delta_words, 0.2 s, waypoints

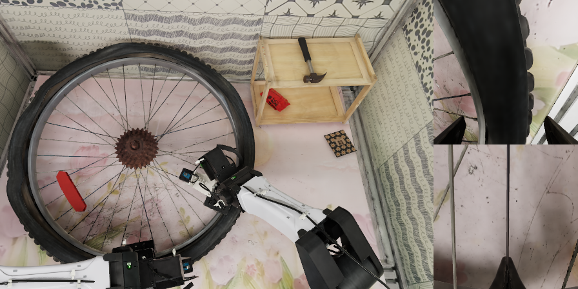R 30 828 293, -17 94 28, 38 -20 90, 3. L -141 827 93, -2 97 23, 17 23 -96, 88. Camera 881, 3 88 47, 100 -4 0

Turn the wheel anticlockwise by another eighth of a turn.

R right 20 up 10 away 40 ccw 12 tipright 3 close 3 L right 6 up 14 tipright 2 open 5
